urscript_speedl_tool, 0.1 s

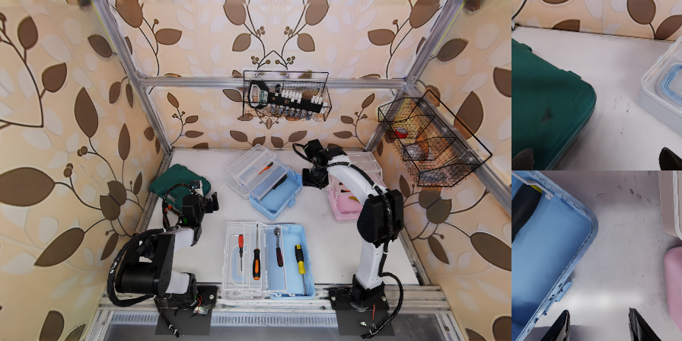R 236 749 536, 0 97 24, 100 2 -9, 43. L -227 786 506, 2 41 91, 100 -9 2, 93. Camera 882, 0 77 64, 100 0 0

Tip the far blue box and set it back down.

speedl(in_tool([-0.025, -0.064, 0.012, -0.06, -0.01, 0.66]), a=5) # right
rq_move(136) # right
speedl(in_tool([0.000, 0.000, 0.000, 0.00, 0.00, 0.00]), a=5) # left
rq_move(0) # left
